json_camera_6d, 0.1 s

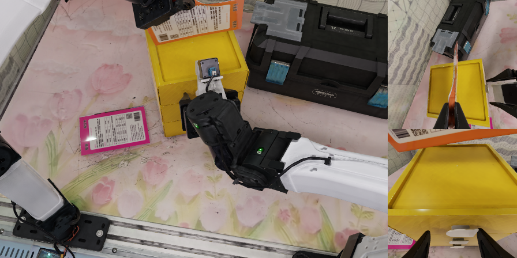R 16 -68 659, -23 -59 78, 97 -20 13, 61. L -13 -200 510, 59 -6 81, 19 98 -7, 9. Camera 744, 1 -48 -88
{"right": {"position": [0.016, -0.068, 0.659], "rotation": [-0.077, -0.784, -0.616, 0.971, -0.200, 0.134], "gripper": 0.061}, "left": {"position": [-0.013, -0.200, 0.510], "rotation": [0.784, -0.195, -0.589, 0.194, 0.979, -0.066], "gripper": 0.009}}

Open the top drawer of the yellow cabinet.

{"right": {"position": [0.025, -0.064, 0.661], "rotation": [-0.097, -0.796, -0.598, 0.975, -0.197, 0.104], "gripper": 0.063}, "left": {"position": [-0.013, -0.200, 0.510], "rotation": [0.785, -0.194, -0.589, 0.192, 0.979, -0.067], "gripper": 0.005}}
